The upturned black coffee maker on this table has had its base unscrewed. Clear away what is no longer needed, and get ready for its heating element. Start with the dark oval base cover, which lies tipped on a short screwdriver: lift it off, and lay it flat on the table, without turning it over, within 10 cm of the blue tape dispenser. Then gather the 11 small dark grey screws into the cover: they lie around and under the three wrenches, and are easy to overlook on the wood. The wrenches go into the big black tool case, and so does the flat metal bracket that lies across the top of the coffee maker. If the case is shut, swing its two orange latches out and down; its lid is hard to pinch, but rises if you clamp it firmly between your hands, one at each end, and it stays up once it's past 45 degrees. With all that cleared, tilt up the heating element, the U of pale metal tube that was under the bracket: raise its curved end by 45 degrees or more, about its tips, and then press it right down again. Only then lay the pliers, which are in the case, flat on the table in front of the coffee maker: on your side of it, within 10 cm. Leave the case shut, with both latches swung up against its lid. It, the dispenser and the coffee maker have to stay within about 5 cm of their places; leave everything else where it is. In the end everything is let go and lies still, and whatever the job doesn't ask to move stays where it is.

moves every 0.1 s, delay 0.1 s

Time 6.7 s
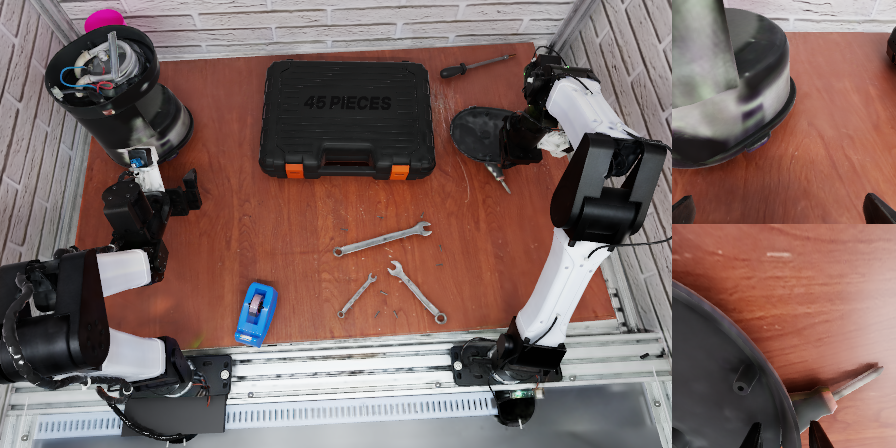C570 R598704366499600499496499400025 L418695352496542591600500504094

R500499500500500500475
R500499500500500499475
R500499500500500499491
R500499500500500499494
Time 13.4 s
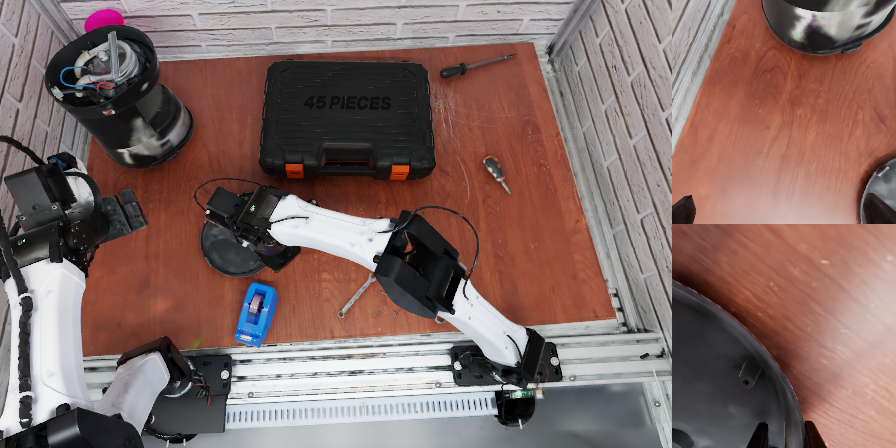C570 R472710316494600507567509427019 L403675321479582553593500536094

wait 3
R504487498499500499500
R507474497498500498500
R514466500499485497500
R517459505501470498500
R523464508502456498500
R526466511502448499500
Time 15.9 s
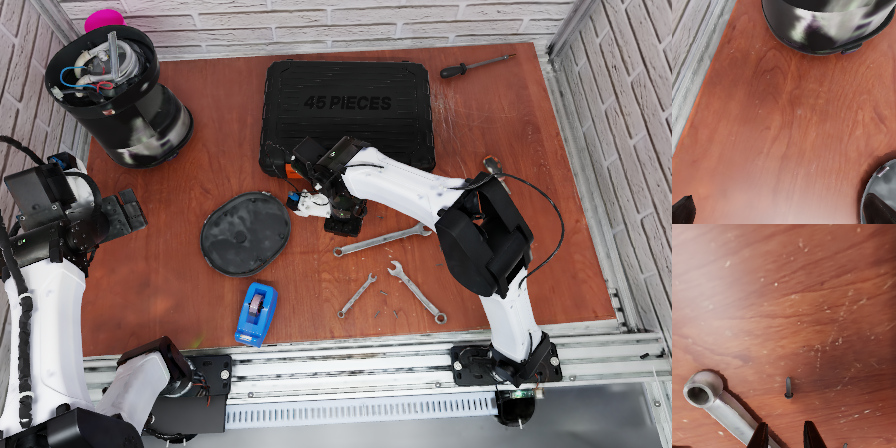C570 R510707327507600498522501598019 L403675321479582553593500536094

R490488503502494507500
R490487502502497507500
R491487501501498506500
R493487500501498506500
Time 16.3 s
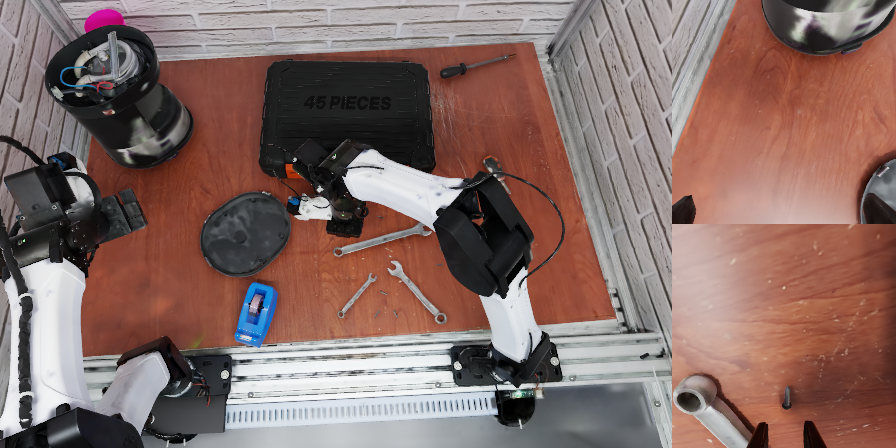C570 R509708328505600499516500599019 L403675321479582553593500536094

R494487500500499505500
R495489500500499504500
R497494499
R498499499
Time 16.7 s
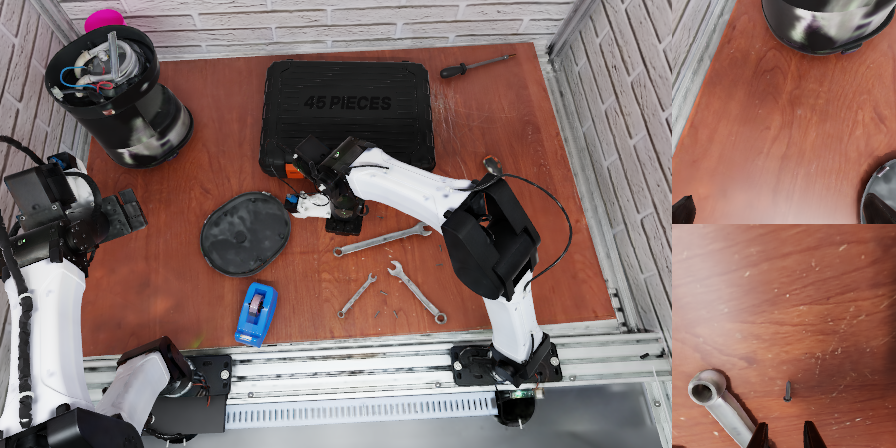C570 R508705327501600500515500599019 L403675321479582553593500536094

hold
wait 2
R499505503501501500500
R498511505
R498515505
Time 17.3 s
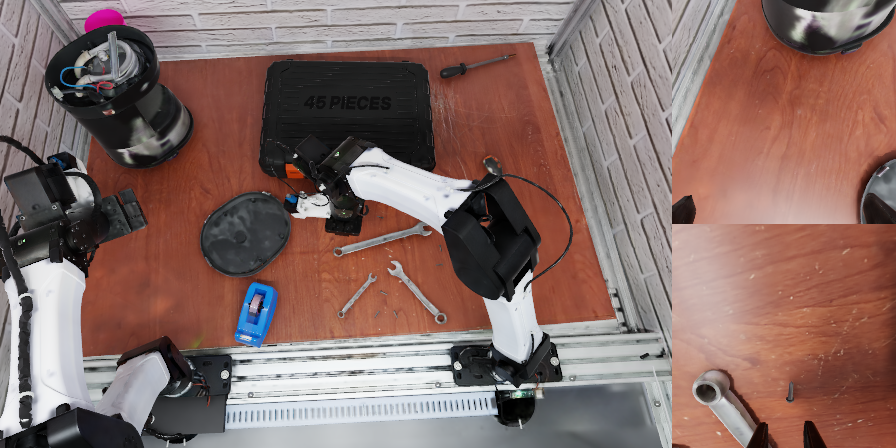C570 R507705327500600499514501599019 L403675321479582553593500536094

R499519504
R501522502
R503524500
R505525498498500497500
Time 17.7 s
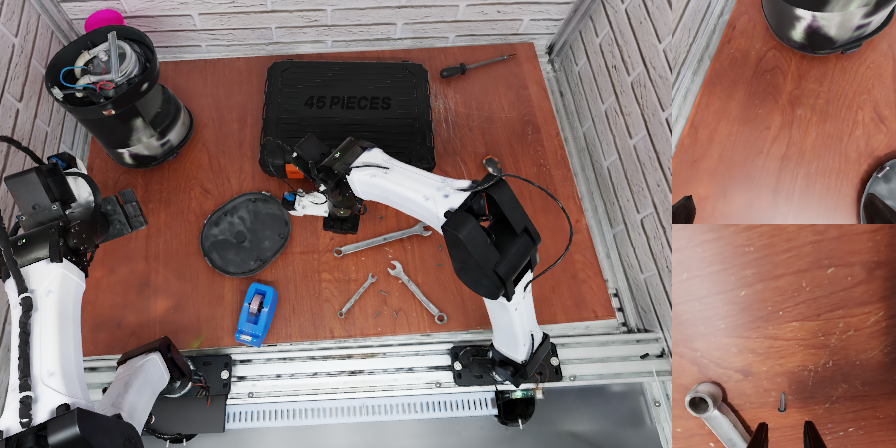C570 R506706329498600502514499599019 L403675321479582553593500536094

R505525498498500497500
R506524497498500496500
R507524497497501496500
R506522497497501496500
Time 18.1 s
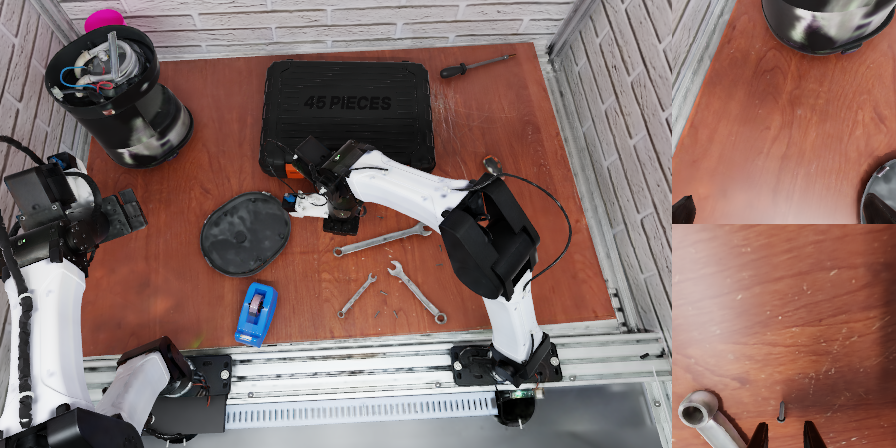C570 R506707329497600502514499599019 L403675321479582553593500536094

R506521497497501496500
R506519497498501497500
R506518497498501497500
R506518497498501497500
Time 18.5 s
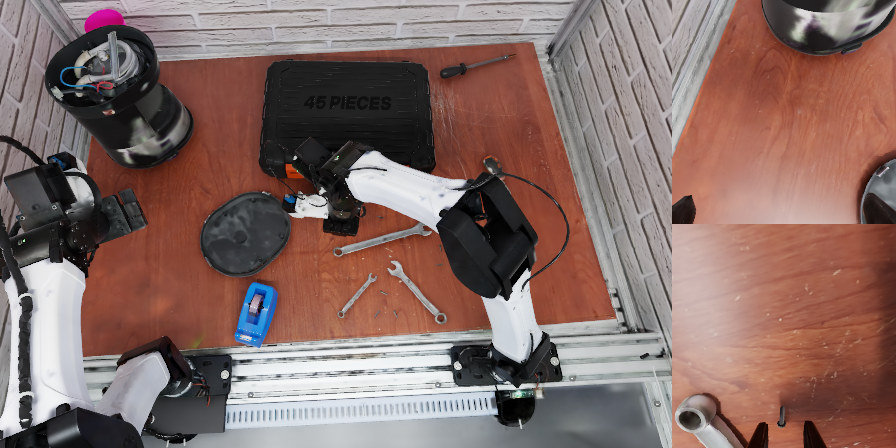C570 R506708329498600501514499599019 L403675321479582553593500536094

R506517497498501497500
R505515498498501497500
R504511499
R502505500
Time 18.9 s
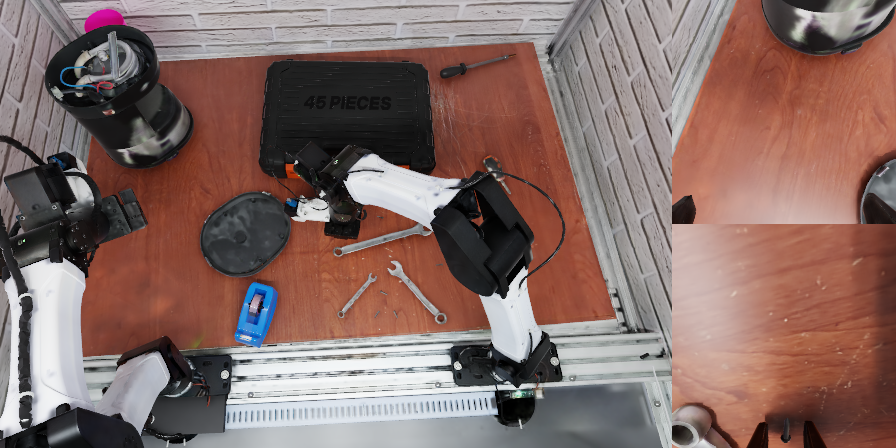C570 R507712328500600500515500599019 L403675321479582553593500536094

hold
hold
hold
R501499501501500500480
R501499501501500500480
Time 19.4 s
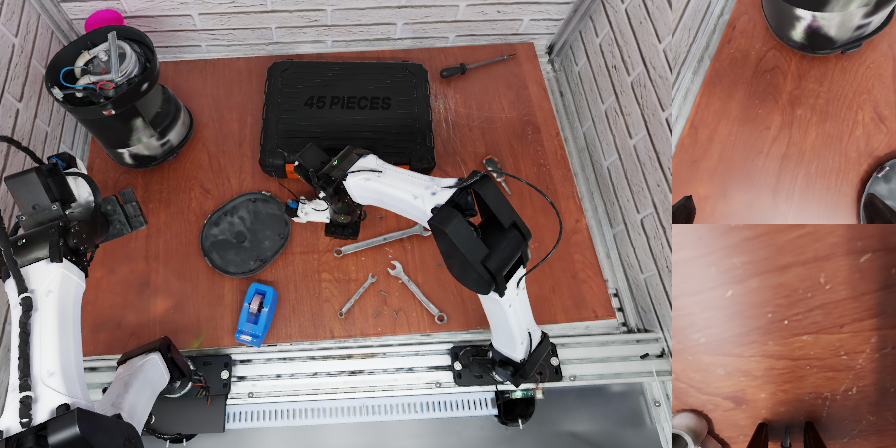C570 R507713328500600500515500599012 L403675321479582553593500536094

R501499499500500499494
R501499498
R501500498
R502499499
R502499499
R502499499
R501500499
R502499499
R502499499
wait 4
R499483499500500501497
R498467499
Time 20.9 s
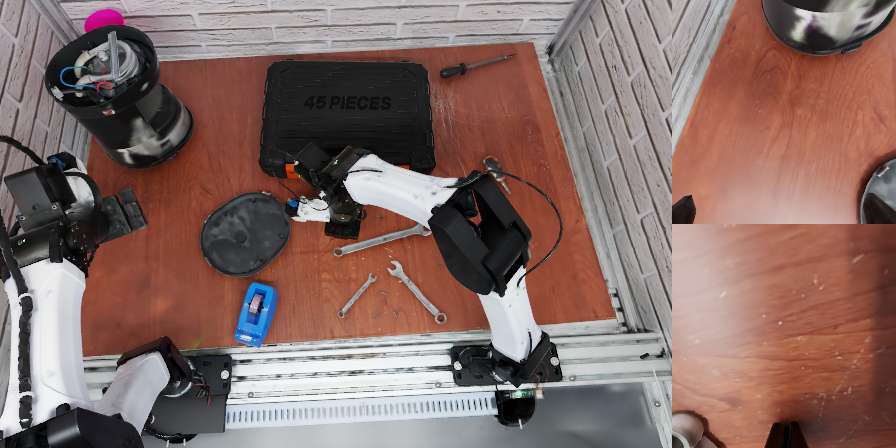C570 R508713328501600500515500599004 L403675321479582553593500536094

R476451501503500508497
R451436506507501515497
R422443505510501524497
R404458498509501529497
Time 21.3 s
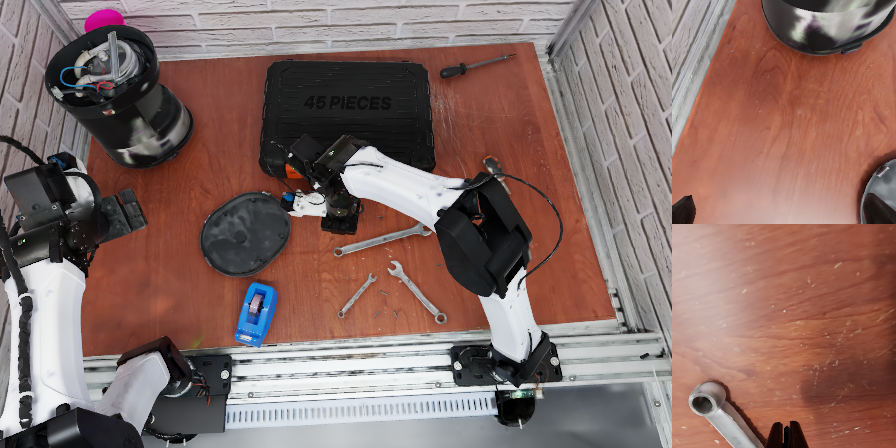C570 R503703328499600500516500599004 L403675321479582553593500536094

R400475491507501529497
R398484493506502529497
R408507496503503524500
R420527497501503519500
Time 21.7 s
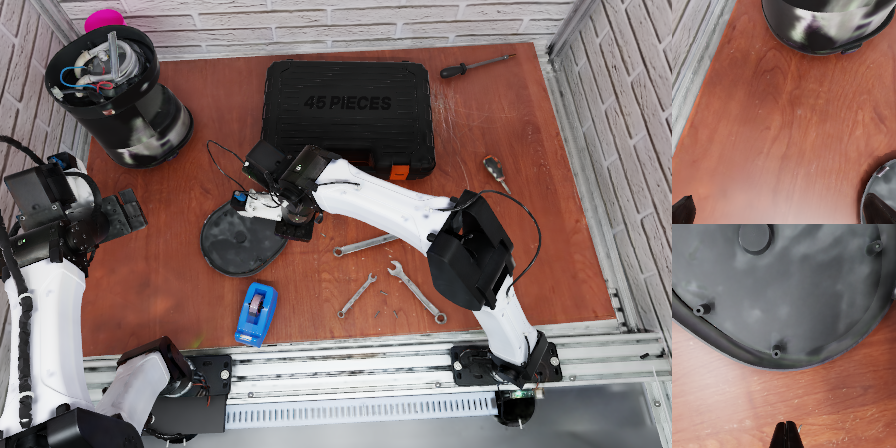C570 R478696323478597506516497599000 L403675321479582553593500536094

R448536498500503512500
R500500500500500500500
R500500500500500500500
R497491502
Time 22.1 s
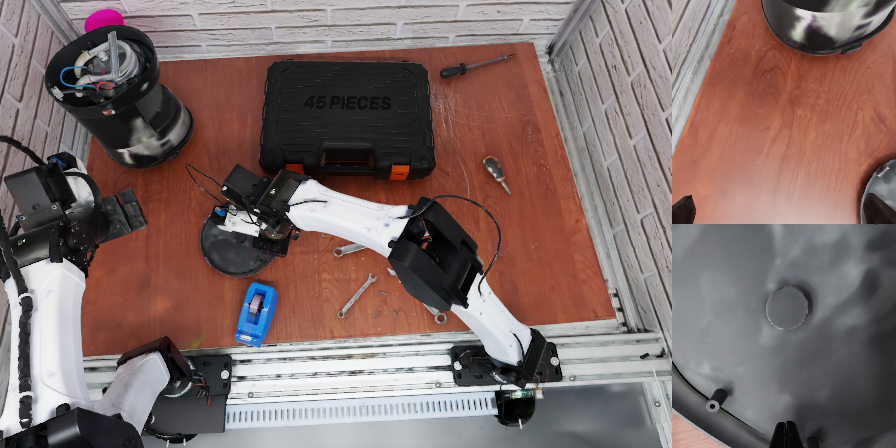C570 R470708320477597504518501598000 L403675321479582553593500536094

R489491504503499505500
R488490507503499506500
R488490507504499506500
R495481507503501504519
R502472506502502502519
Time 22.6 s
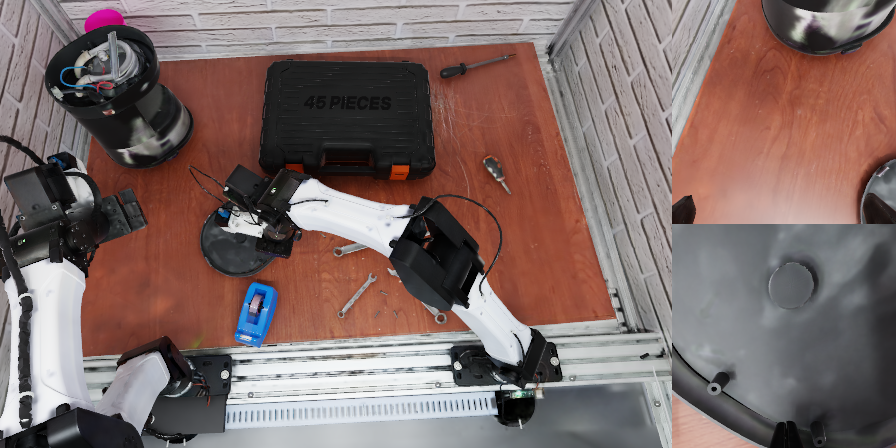C570 R471708319479598503518501598002 L403675321479582553593500536094

R523471510500515497514
R539469514498527493500
R549473520499536491500
R554483520499540489500
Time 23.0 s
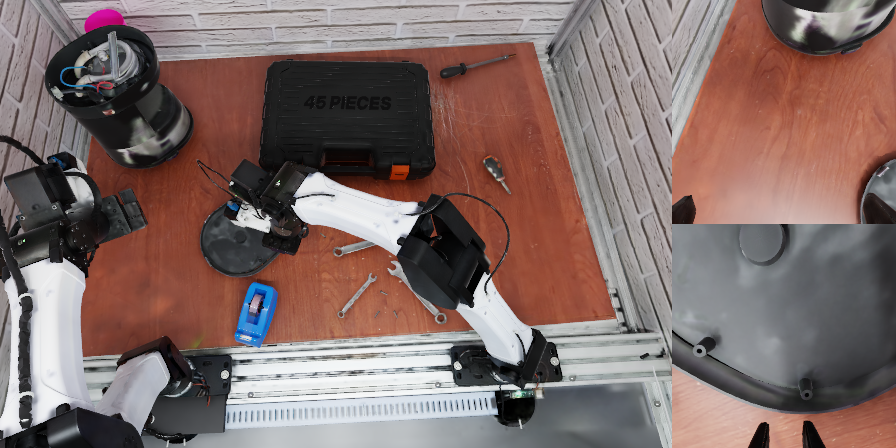C570 R479704321487599502532502595018 L403675321479582553593500536094

R544497513499532491500
R531505507500522495500
R515502504501512499500
R502494505503506503500
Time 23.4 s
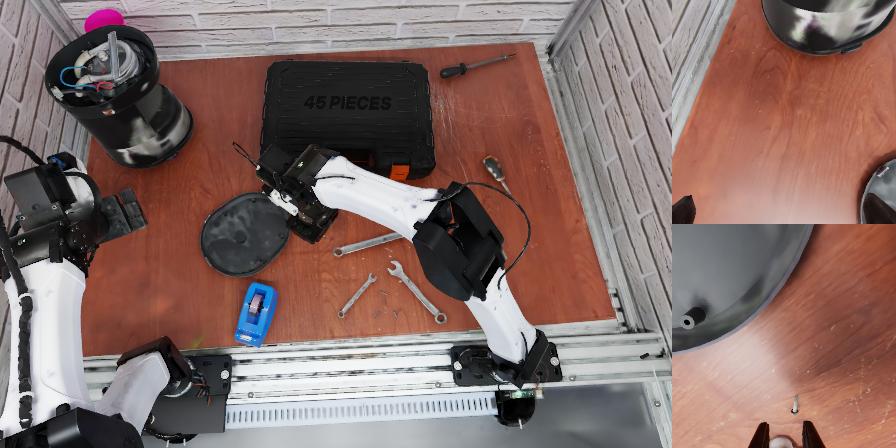C570 R494706325501600501559499581018 L403675321479582553593500536094

R492487508505503505500
R491486508505502505500
R492487507505501505500
R492487508505501505500
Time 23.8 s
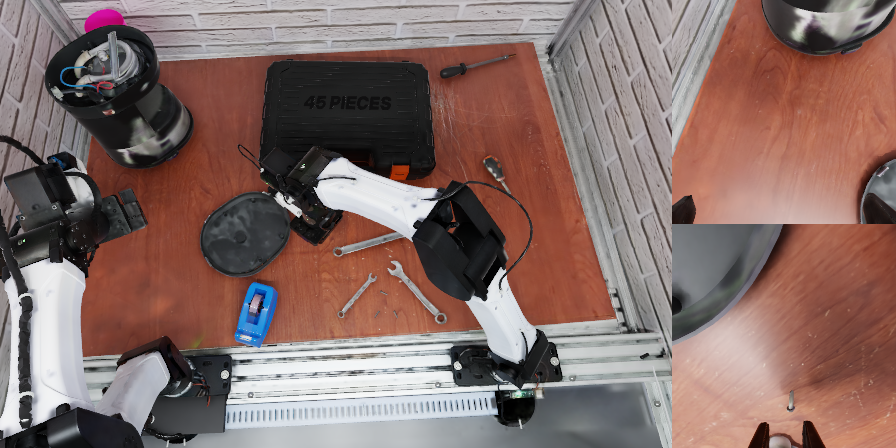C570 R495707325502600500562499579018 L403675321479582553593500536094

R492488507504500505500
R494492505503500503500
R497497503
R498500502
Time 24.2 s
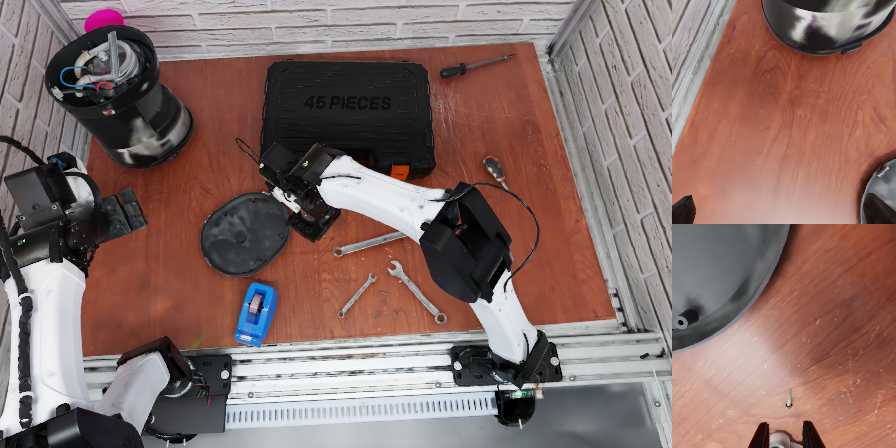C570 R493703326498600504562498578018 L403675321479582553593500536094

hold
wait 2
R503507498498500500500
R507514496496501499500
R508520496495501498500
